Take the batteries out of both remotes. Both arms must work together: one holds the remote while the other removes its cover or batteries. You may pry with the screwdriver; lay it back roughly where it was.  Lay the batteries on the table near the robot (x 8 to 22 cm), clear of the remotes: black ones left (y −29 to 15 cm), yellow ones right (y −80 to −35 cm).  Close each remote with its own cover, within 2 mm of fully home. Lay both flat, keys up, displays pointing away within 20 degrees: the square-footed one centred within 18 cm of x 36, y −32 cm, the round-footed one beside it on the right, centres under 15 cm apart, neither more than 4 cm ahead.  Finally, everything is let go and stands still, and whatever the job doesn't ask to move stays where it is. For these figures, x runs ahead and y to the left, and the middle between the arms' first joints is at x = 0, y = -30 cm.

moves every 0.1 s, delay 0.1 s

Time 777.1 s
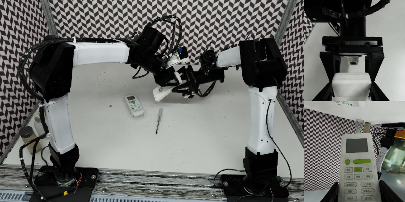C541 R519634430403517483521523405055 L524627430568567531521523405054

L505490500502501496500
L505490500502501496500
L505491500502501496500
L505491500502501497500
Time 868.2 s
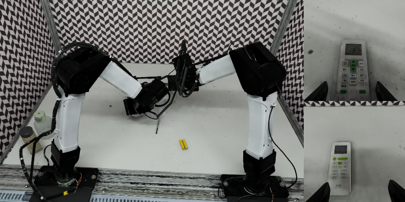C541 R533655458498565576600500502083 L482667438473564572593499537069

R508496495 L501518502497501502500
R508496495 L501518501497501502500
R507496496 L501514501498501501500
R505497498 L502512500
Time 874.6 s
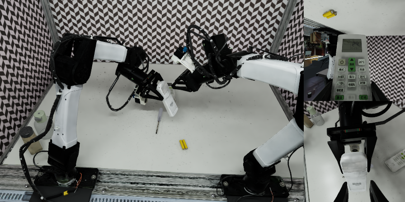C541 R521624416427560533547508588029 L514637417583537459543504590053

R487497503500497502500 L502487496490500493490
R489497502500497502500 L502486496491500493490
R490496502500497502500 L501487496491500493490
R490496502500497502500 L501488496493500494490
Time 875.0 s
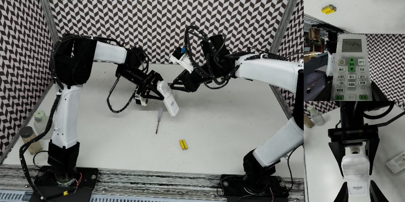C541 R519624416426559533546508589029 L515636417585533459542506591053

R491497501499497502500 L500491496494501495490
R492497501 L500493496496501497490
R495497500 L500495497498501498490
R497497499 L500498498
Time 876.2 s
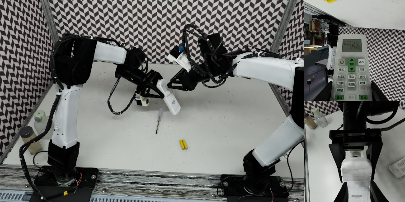C541 R517623417424558530543509590029 L515634416586526456543510590053

R494509500499502501500
R492513500
R492518502498503500500
R495521503498503499500
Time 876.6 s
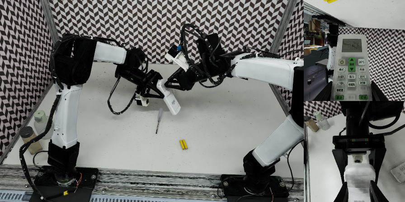C541 R514623417423556530542510590029 L515634416586526456543510590053

R498520503498504498500
R500516503499503498500
R501514501499503498500
R502514501499502497500
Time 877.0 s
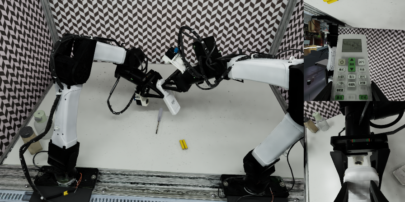C541 R512625417422555531543511590029 L514634416586526457542510590053

R503514500498502497500
R503514499498502497500
R503514499499502497500
R503514499499502497500
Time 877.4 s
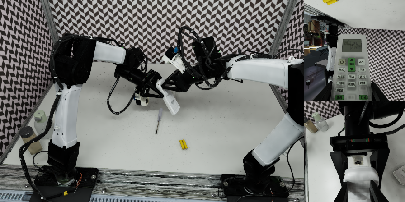C541 R512625418423555531543511589029 L514634417586527457542510590053

R503512499499501497500
R503510499498501498500 L501497499
R502507499498501498500 L501496499
R501504500498501498500 L502496499
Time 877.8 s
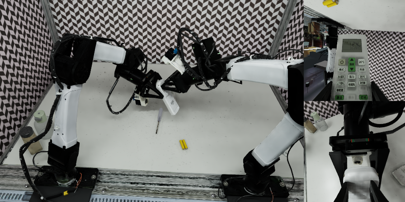C541 R511626418423555532544510589029 L514635417586529458541510591053

R500502501498501498500 L502496499
R499500501498501498500 L501496499
R499498502498501498500 L501496499
R498496502498501498500 L501496499
R498495502 L502496499
R498495502 L502496499
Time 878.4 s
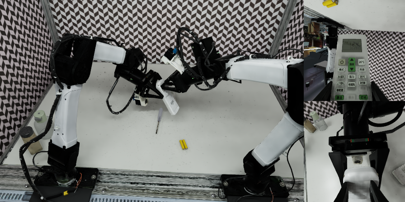C541 R511626418424556532545510589029 L514635417586529458541510591053

R498495502 L502496499
R498495502 L501496499
R498495502 L501496499
R498496502 L501497499
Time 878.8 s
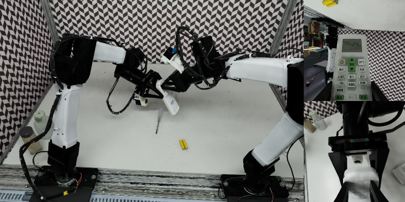C541 R511625418425558531545511589029 L514635417586528458541510591053

R498497502 L501498499
R498498502 L501498499
R498498502 L501499499
R499499501 L501499499
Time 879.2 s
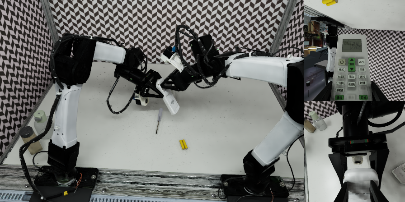C541 R511625418425558531545511588029 L514634417586527458541509591053

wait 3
R501499500
R502498500
R504496499
R506493498
R506488498
R507484498
R507483499
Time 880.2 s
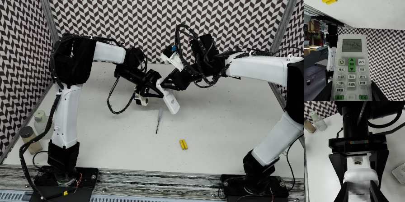C541 R511624418425558531545511588029 L514633417587526457542509590053

R506484499 L500503500
R505486499 L499505500
R505488498 L498506501501499503490
R505490498 L498506502501499503490
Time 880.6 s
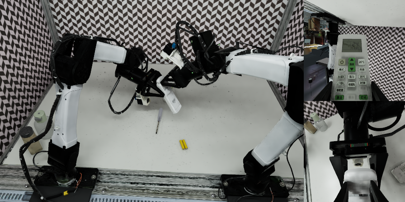C541 R511622418425559531545512588029 L515632416587524456543509590053

R505490498 L497506503501499503490
R505490498 L497505502501499503490
R505490498 L497505502501499503490
R504491498 L498505502501499503490
R504491498 L497505503501499503490
R502492497 L497505503501498502490
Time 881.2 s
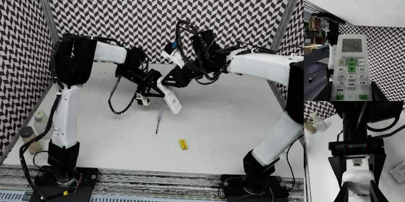C541 R512621419425559531546511588029 L515632416586524456543510590053

R501494497 L497505503
R500498498 L498504503
L498504501
R500502500 L498503500
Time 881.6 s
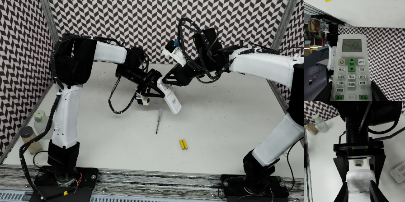C541 R512619418424557531545511589029 L515633416586526456543508590053

L498502499
L498500499
hold
hold
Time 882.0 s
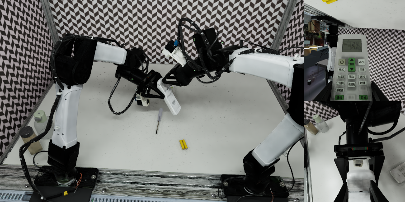C541 R512619418424557531545511589029 L515634416586526456543510590053

L499498500
L499498500
L500498500
L500497500
L500497500
R500502501499500500530 L500497500
R500502500499500500530 L500498500
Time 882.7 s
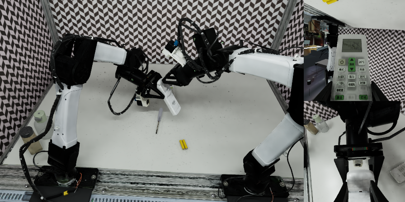C541 R512619418424557531545511589036 L515634416586526457542510590053

R500501500499500500516
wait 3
R498503502
R496504503
R494505504
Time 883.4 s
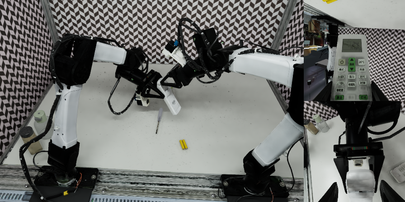C541 R512619418424557531545511589058 L515634416586526457542509590053

R492504505
R491502505
R491500506
R490499506503500501500
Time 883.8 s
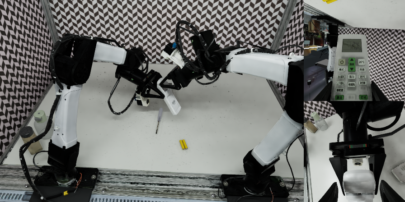C541 R512622419425559529545513588058 L515634416586526457542509590053

R490498506503500501500
R492497505503500501500
R494496505503501501500
R494494504504501501500
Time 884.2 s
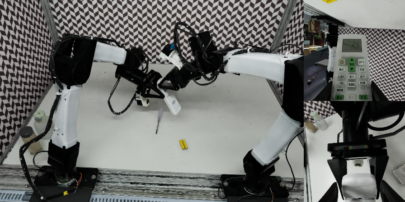C541 R510624419425559529544513589058 L515634416586526457542509590053

R495494504504501501500
R495494504503501501500
R497495504
R498496503
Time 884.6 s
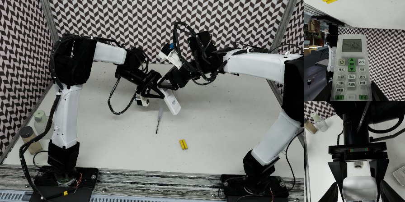C541 R509623420424558530544512589058 L515634416586526457542509590053

R499499502
hold
hold
hold
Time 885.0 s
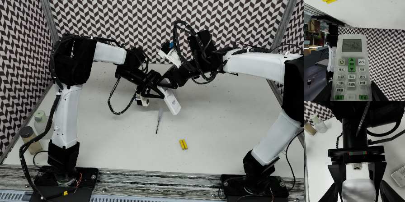C541 R509622420424557531545511589058 L515634416586526457542509590053

hold
R500501499500499500494
R500500499500499500494
R500501499500499500488
R500501499500500500488
